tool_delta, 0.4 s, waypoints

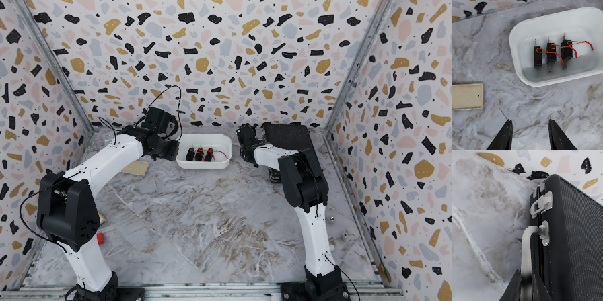R 162 793 703, 33 63 70, 87 -49 3, 9. L -184 676 579, 11 84 54, 98 1 -22, 40. Camera 855, 2 75 66, 100 -3 0

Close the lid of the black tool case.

R491490504498499501495 L500500500500500500501
